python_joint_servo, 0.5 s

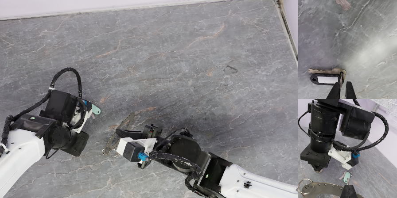R joints 55 89 32 47 -4 -23, 242 61 175, 50 85 -16, 83 -42 37, 2. L joints -19 93 53 -46 0 10, 259 212 32, 5 -2 -100, -50 -87 -1, 7. Camera 127 3 741, 33 -3 -94, -11 -99 0
right.servo_j([0.962, 1.555, 0.564, 0.821, -0.077, -0.393])
right.gripper.move(0.002)
left.servo_j([-0.337, 1.616, 0.919, -0.803, -0.002, 0.177])
left.gripper.move(0.007)

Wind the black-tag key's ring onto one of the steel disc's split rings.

right.gripper.move(0.000)
left.servo_j([-0.323, 1.609, 0.903, -0.777, 0.010, 0.188])
left.gripper.move(0.006)
